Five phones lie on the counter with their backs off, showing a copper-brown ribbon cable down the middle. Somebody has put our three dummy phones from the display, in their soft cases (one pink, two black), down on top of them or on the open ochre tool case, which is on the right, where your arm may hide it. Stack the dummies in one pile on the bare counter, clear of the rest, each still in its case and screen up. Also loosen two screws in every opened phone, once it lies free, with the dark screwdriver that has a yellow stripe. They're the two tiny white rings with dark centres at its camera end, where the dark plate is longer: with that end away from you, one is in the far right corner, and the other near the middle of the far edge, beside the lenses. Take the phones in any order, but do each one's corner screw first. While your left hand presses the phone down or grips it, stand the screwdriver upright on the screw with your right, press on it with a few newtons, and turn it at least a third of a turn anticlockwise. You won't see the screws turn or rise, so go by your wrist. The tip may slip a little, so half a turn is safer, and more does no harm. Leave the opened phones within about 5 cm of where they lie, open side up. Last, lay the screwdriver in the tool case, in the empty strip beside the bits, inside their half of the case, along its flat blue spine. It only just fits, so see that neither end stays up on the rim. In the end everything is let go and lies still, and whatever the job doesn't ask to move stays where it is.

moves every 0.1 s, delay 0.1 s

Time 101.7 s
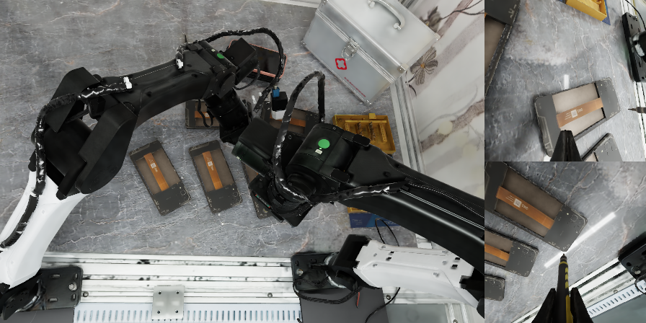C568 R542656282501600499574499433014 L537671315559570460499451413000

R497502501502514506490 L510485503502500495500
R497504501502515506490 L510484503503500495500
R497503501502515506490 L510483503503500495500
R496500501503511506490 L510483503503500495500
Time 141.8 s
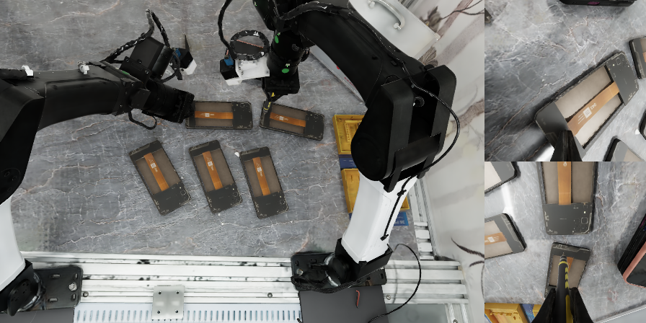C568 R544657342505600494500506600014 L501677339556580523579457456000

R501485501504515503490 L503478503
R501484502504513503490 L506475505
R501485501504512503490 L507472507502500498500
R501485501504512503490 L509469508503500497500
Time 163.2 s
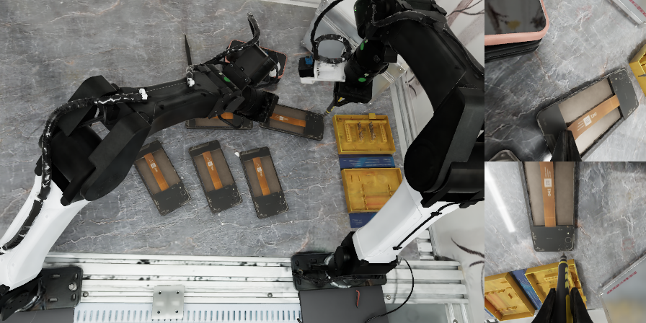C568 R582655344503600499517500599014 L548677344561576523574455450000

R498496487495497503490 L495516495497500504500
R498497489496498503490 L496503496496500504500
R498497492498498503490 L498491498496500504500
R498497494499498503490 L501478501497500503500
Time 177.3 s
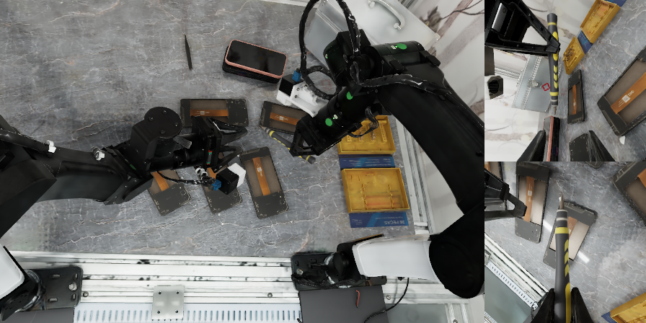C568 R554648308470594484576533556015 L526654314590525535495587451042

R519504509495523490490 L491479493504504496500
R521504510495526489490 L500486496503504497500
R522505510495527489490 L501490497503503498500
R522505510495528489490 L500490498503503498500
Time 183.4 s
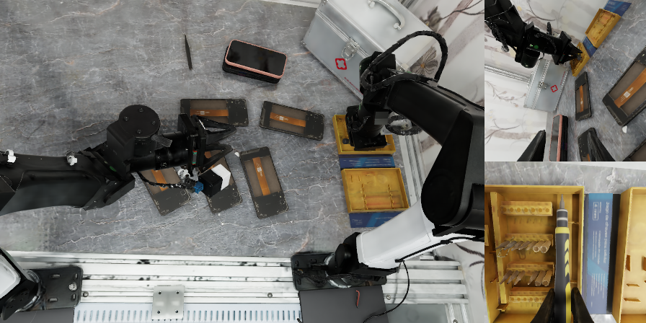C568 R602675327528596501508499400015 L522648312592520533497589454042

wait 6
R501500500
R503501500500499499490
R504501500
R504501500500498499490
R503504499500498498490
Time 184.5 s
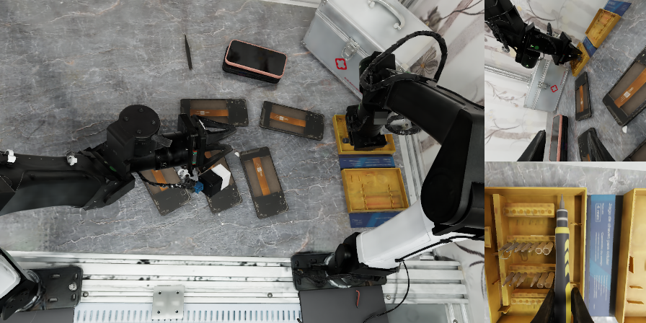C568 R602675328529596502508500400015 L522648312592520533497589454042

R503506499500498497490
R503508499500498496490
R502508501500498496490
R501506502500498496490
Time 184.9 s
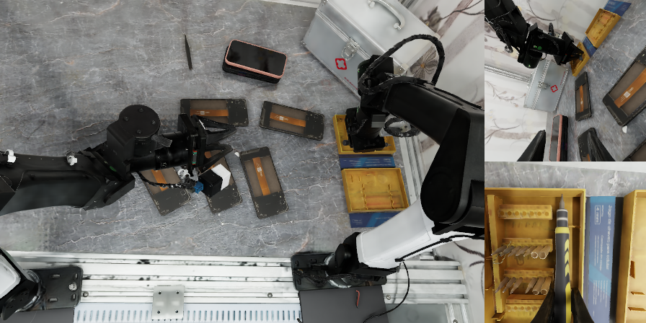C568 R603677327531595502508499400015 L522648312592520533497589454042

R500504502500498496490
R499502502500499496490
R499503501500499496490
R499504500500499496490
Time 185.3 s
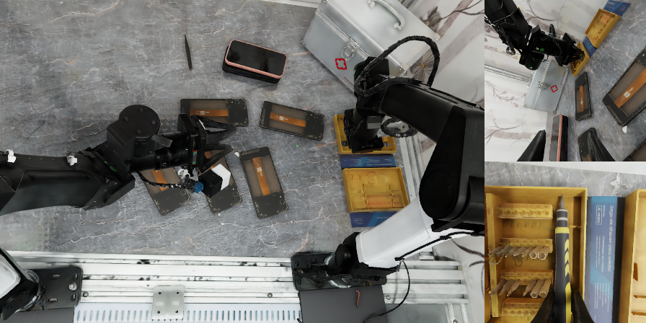C568 R603678327534594502509499400015 L522648312592520533497589454042

R499505500500499496490
R499505500500499497490
R499505499
R499505499
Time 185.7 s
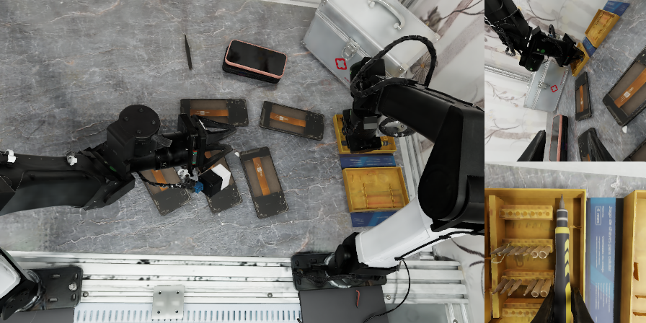C568 R603678328537593503509499400015 L522648312592520533497589454042

R499505499
R499504499
R499504499
R499504498
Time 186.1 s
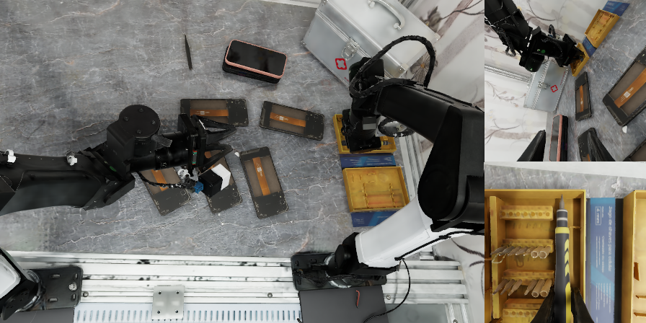C568 R603678328538593503509500400015 L522648312592520533497589454042

R499504498
R499504498
R499504498
R499504497
R499504497
R499504498
R499504498499500501514
R499504497
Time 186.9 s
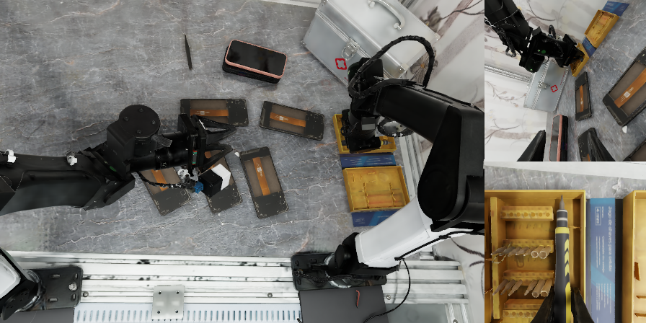C568 R604678328539592504510500400015 L522648312592520533497589454042

R499504497
R500500500500500500492
R500500500500500500491
R500500500500500500494
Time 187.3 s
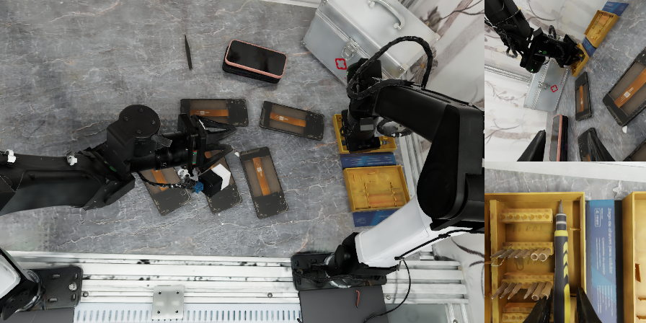C568 R604679328541591504510500400022 L522648312592520533497589454042

hold
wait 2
R498492500
R498484500
R497472499
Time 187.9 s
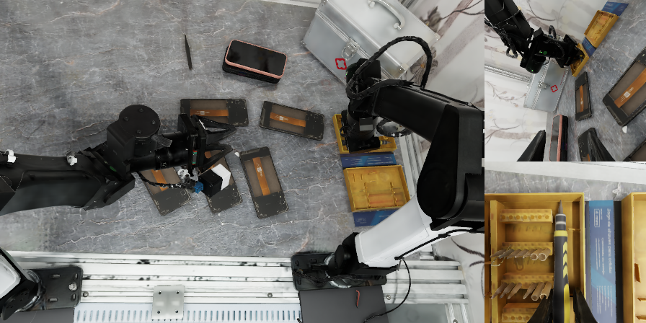C568 R604679328541591504510500401019 L522648312592520533497589454042

R496460500
R495449502502500501540
R494444503503500501540
R494444501503500501523
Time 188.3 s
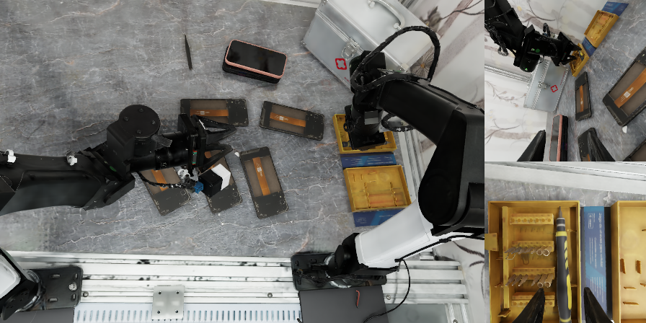C568 R604672328541591503510499401047 L522648312592520533497589454042

R495446497
R496458495
R497470495
R497480495
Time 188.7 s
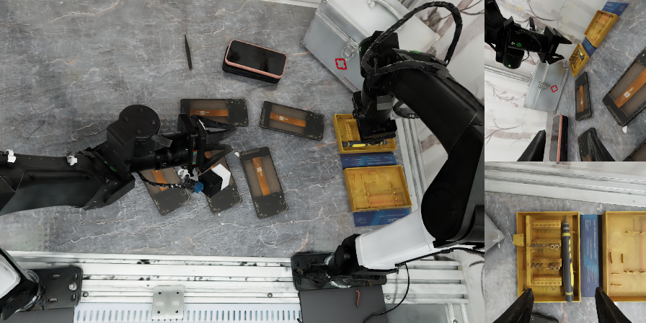C568 R603661329541591504510499401059 L522648312592520533497589454042

R497482497
R497482500503501501500
R497482501504500501500
R498484502504500501500
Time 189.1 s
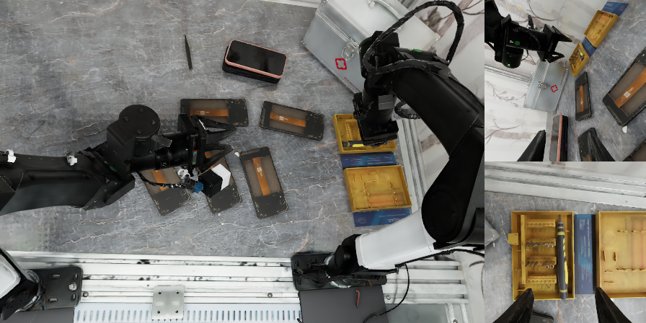C568 R603660328541591502510497401059 L522648312592520533497589454042

R498489502503500501500
R499495501
hold
R499502500
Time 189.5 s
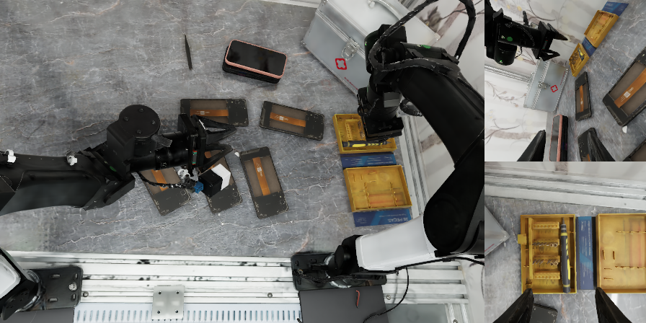C568 R603656328541591505510501400059 L522648312592520533497589454042

R499502501
hold
hold
hold
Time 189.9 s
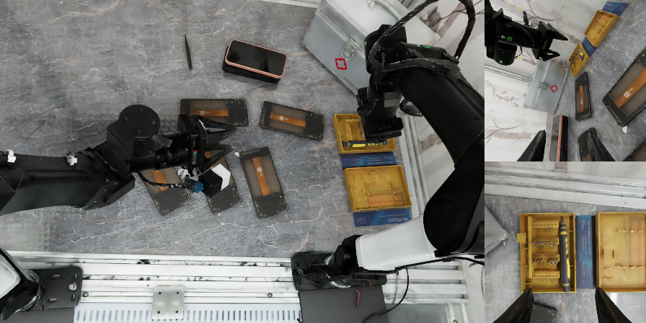C568 R602656328540591505510501400059 L522648312592520533497589454042

R500509501500500500462
R500518501499499500462
R500528501499498499480
R500534500498498499500
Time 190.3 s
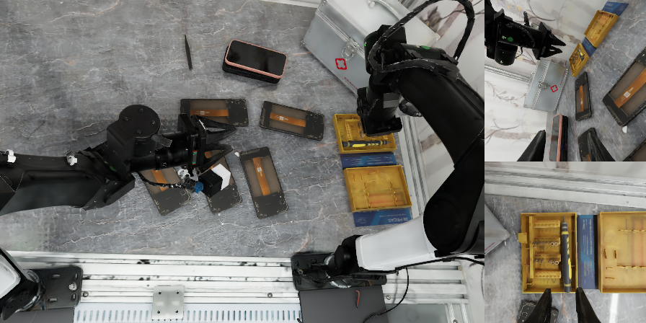C568 R602657328540591505510501401023 L522648312592520533497589454042

R500533501498497499500
R501523503
R501519503
R501518502
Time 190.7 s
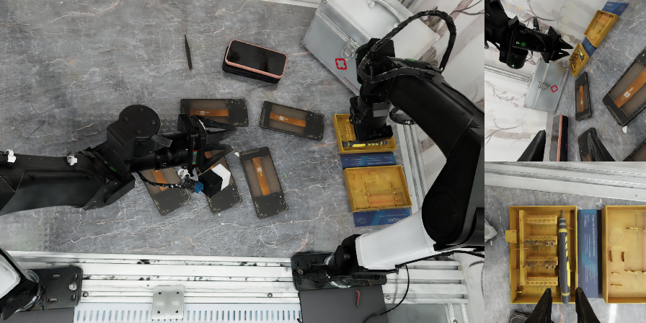C568 R602664328540591505511501401022 L522648312592520533497589454042

R501520500498498499500
R501520499497498499500
R500519499497497499500
R500518498498497498500
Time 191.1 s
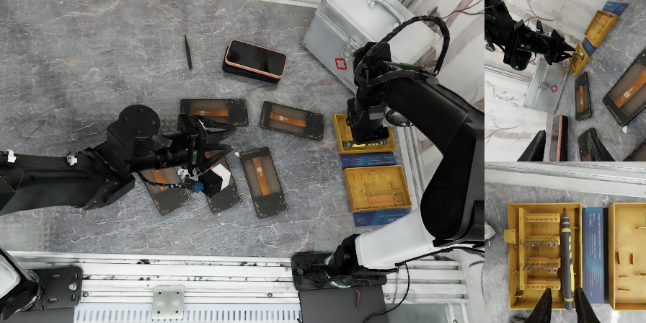C568 R602668329540591506511501401022 L522648312592520533497589454042

R500518497498497498500
R501516497498498498500
R502513498497498498500
R502510498497498498500
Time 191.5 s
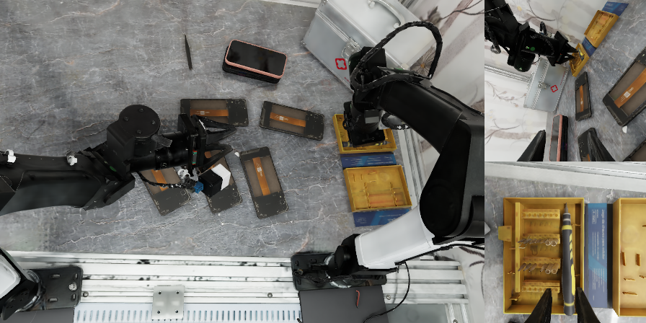C568 R602671329540591506512502401022 L522648312592520533497589454042

R502509497497498498500
R502508497497498498500
R502508497497499498500
R502507496497499499500
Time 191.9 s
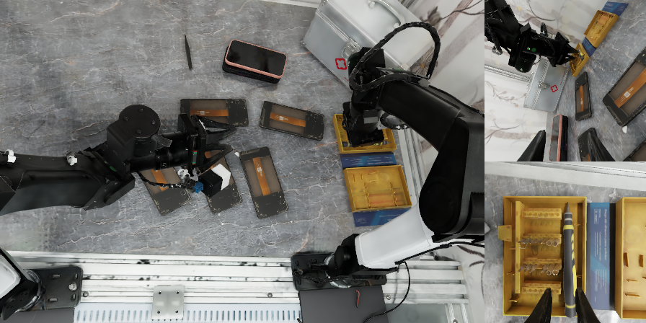C568 R602672329540591506513501401022 L522648312592520533497589454042

R503504497
R503501498
R503500500
R503500499
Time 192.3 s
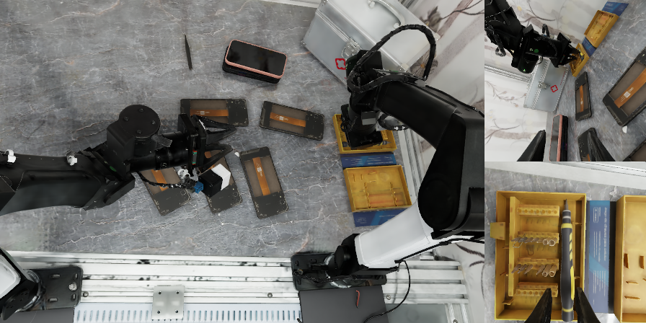C568 R602673329540591505514499401022 L522648312592520533497589454042

R502500499
hold
hold
R501505499
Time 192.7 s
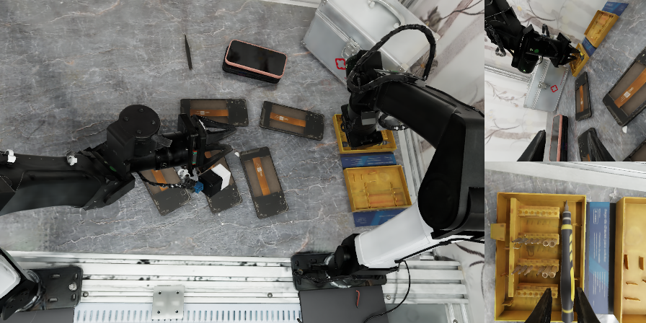C568 R602673329541591505514499401022 L522648312592520533497589454042

R501508499
R501511499
R501510501
R501506503
R501505503
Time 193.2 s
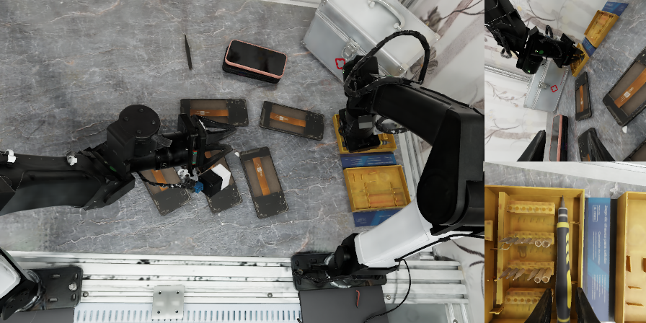C568 R602676328541591504514498401022 L522648312592520533497589454042

R501506502
R501508501
R501507501
R499506500
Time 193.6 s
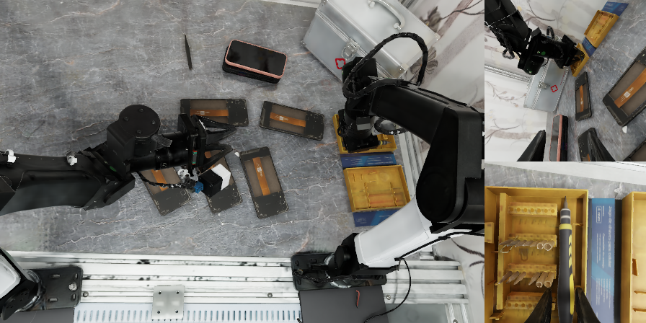C568 R603677329542590505514499401022 L522648312592520533497589454042

R498506499
R497505498
R497505498
R497505498
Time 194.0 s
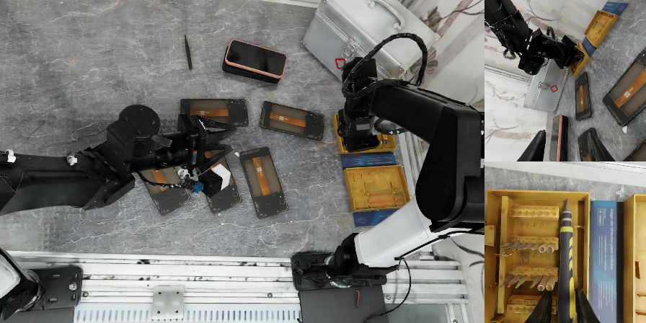C568 R603678329543590506514500401022 L522648312592520533497589454042

R497505498
R497505498
R496505497
R496505497
R497501499
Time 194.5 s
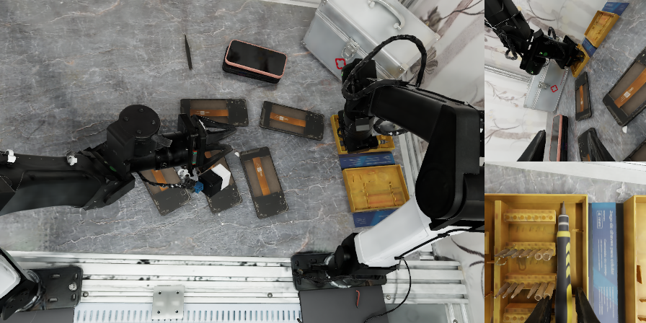C568 R603679329543590505514499401022 L522648312592520533497589454042

R497501499
R497501499
R497501499
R497501499
R498500499
R498500499
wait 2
R499500500501500501478
R499500500501500501478
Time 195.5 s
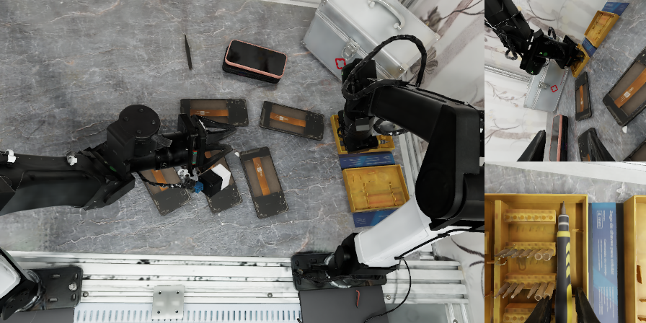C568 R603679329543590505514499401018 L522648312592520533497589454042

R499500500500500500487
R499500500500500500487
R499500500500500500487
R499489500500500501490
R498477500500500502490
R496467500498497508490
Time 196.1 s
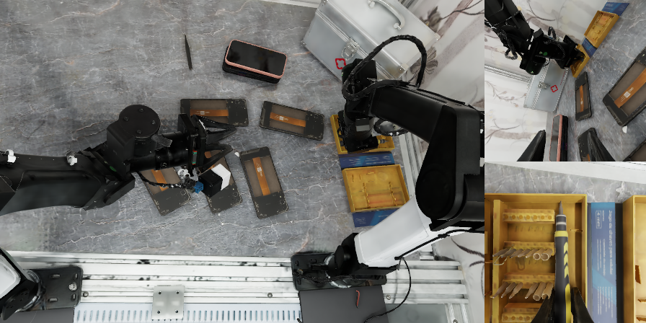C568 R603679328541591505514499401015 L522648312592520533497589454042

R496459501497495513490
R498453503498493514490
R498451503499491514490
R491454500499489514490
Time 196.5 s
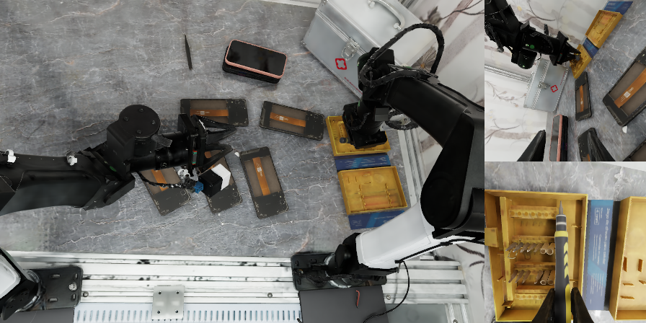C568 R599671327524597501518496402015 L522648312592520533497589454042

R486458496498489514490
R482463494498489514490
R480466493499489515490
R488473495500469508490
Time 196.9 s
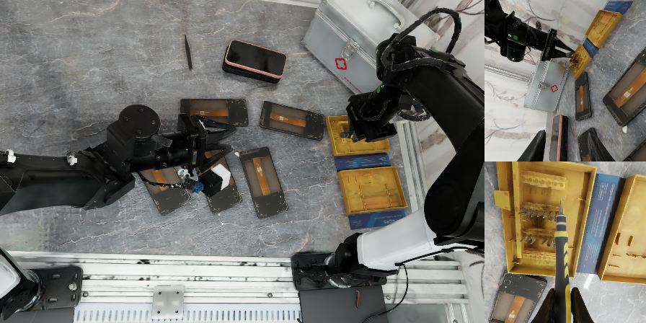C568 R592663326503600497528497404015 L522648312592520533497589454042

R497478499502448502490
R505481503505431498490
R508482506506422496490
R510483508507417495490
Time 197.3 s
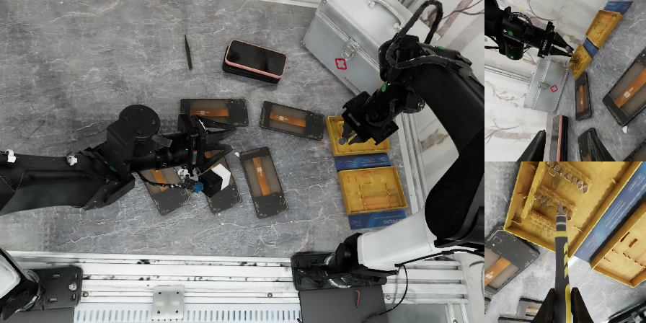C568 R588662323493600493568500427015 L522648312592520533497589454042

R511483510508415495490
R511483511509414495490
R512483511509413495490
R512484511509413494490
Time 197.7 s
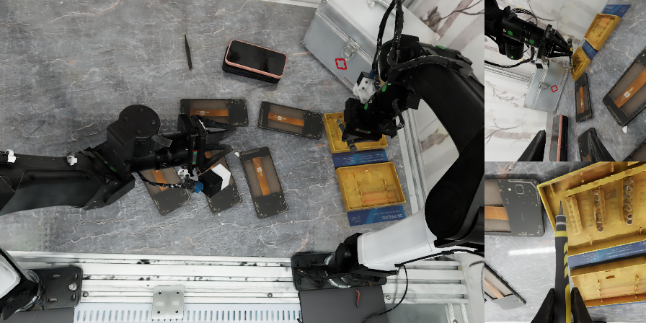C568 R588661322494599492600506497015 L522648312592520533497589454042

R512484511509413494490
R512484511509413494490
R512484511509413493490
R513484511509413493490
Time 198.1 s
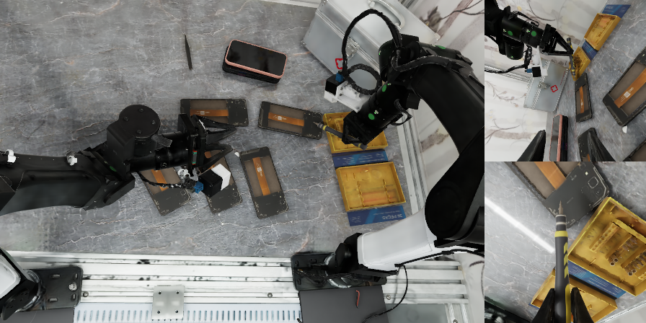C568 R588661323494600493569509571015 L522648312592520533497589454042

R513484510509412493490
R502488505508435500490
R491493499505458506490
R481499495502477512490
